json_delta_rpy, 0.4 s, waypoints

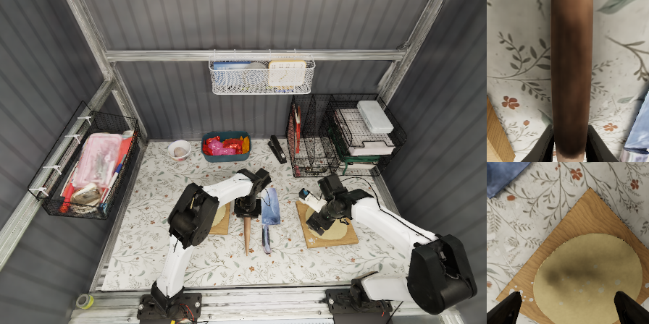R 262 -220 79, 26 9 -96, 70 -70 13, 88. L 300 45 19, -4 3 -100, -5 -100 -2, 27. Camera -117 65 882, 63 -1 -77, -2 -100 -1

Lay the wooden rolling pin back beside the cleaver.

{"right": {"position": {"x": -0.9, "y": -0.4, "z": -0.3}, "rotation": {"roll": 0.2, "pitch": -0.1, "yaw": -0.2}}, "left": {"position": {"x": 0.9, "y": -6.1, "z": 0.0}, "rotation": {"roll": -0.7, "pitch": -1.0, "yaw": 1.4}, "grip": 0.18}}
